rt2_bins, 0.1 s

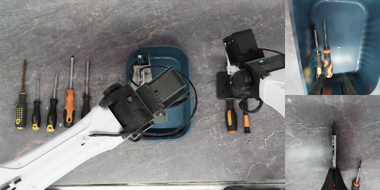R 294 -236 14, 6 -4 -100, 0 -100 4, 5. L 244 -13 89, 19 -12 -97, 0 -99 12, 30. Camera 159 -1 777, 16 0 -99, -1 -100 0

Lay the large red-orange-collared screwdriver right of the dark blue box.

0 128 128 128 128 128 128 255 128 128 128 128 128 128 172
